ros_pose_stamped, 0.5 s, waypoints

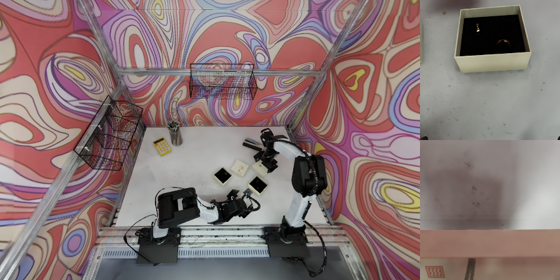R 353 -260 67, -2 1 -100, -81 -59 1, 86. L 167 -122 47, 56 -63 -54, -77 -63 -7, 91. Camera -112 67 907, 63 -1 -78, -1 -100 0
right_pose: {position: {x: 0.3529, y: -0.2603, z: 0.0671}, orientation: {x: -0.892, y: 0.453, z: 0.014, w: 0.001}}
right_gripper: {position: 0.0863}
left_pose: {position: {x: 0.1673, y: -0.1225, z: 0.0473}, orientation: {x: 0.787, y: -0.390, z: 0.444, w: 0.178}}
left_gripper: {position: 0.0907}

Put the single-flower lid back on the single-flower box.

right_pose: {position: {x: 0.3399, y: -0.1949, z: 0.0801}, orientation: {x: -0.896, y: 0.442, z: 0.026, w: 0.041}}
right_gripper: {position: 0.0833}
left_pose: {position: {x: 0.1699, y: -0.1255, z: 0.0749}, orientation: {x: 0.784, y: -0.361, z: 0.464, w: 0.199}}
left_gripper: {position: 0.0914}
